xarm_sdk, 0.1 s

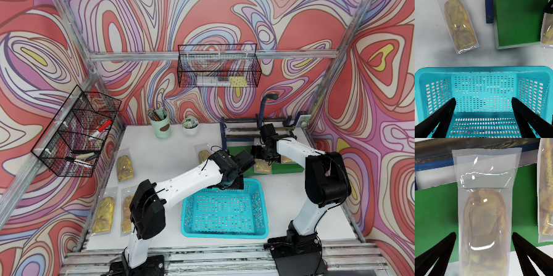R 384 -289 80, 38 -9 -92, -29 -96 -3, 92. L 234 -61 157, 33 -6 -94, -17 -99 0, 92. Camera -142 52 880, 65 -8 -75, -13 -99 -1
right.set_servo_cartesian([384.4, -289.2, 80.0, -178.2, -22.6, -17.3])
right.set_gripper_position(845)
left.set_servo_cartesian([234.1, -60.7, 157.5, -179.9, -19.8, -9.8])
left.set_gripper_position(850)

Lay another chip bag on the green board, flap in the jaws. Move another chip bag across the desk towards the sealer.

right.set_servo_cartesian([385.4, -289.5, 61.5, -179.9, -21.9, -17.6])
right.set_gripper_position(847)
left.set_servo_cartesian([234.1, -61.0, 154.7, -179.6, -19.5, -9.6])
